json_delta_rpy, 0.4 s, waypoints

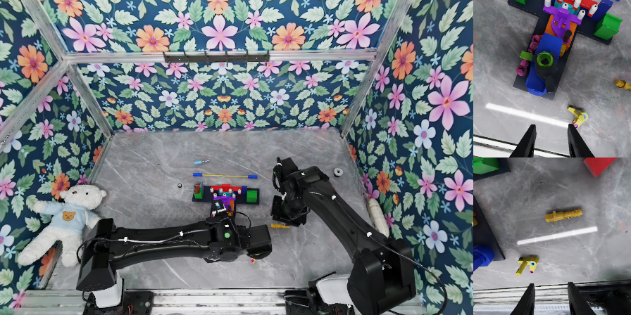R 210 -201 140, 0 14 -99, -24 -96 -14, 33. L 155 -31 149, 47 5 -88, 26 -96 8, 33. Camera -119 -67 883, 62 1 -78, 0 -100 -1

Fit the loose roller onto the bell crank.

{"right": {"position": {"x": -29.0, "y": 82.8, "z": -48.7}, "rotation": {"roll": -4.6, "pitch": 27.8, "yaw": -11.4}, "grip": 0.35}, "left": {"position": {"x": 43.2, "y": 133.0, "z": 66.7}, "rotation": {"roll": -8.7, "pitch": -2.5, "yaw": -11.9}, "grip": 0.36}}
